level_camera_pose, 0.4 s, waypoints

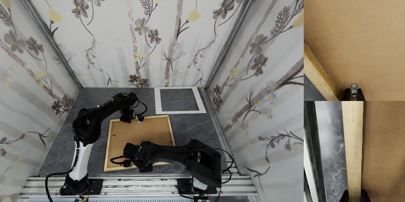R -28 776 162, 1 100 0, -11 0 99, 13. L -163 776 446, -1 100 -2, -25 -2 -97, 8. Camera 803, 0 77 64, 100 -1 0
R493694290501600500489500599013 L459694362499600498475498403008

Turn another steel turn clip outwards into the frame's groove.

R493694290501600500489500599000 L459694362499600498557499418000
